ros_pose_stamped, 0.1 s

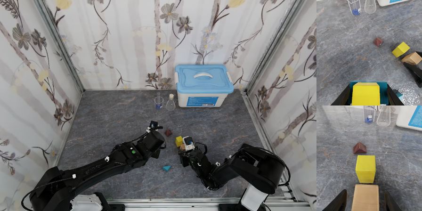R 291 -76 44, 83 33 -45, 37 -93 1, 54. L 266 84 154, 66 -20 -72, -30 -95 -1, 50. Camera -124 61 905, 63 0 -77, 0 -100 0
right_pose: {position: {x: 0.2911, y: -0.0765, z: 0.0444}, orientation: {x: -0.837, y: -0.164, z: -0.514, w: 0.095}}
right_gripper: {position: 0.0544}
left_pose: {position: {x: 0.2664, y: 0.0840, z: 0.1539}, orientation: {x: 0.917, y: -0.144, z: 0.370, w: 0.051}}
left_gripper: {position: 0.0496}

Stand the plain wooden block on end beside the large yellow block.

right_pose: {position: {x: 0.2765, y: -0.0815, z: 0.0778}, orientation: {x: -0.834, y: -0.166, z: -0.517, w: 0.101}}
left_pose: {position: {x: 0.2766, y: 0.0528, z: 0.1495}, orientation: {x: 0.900, y: -0.224, z: 0.364, w: 0.087}}
left_gripper: {position: 0.0433}
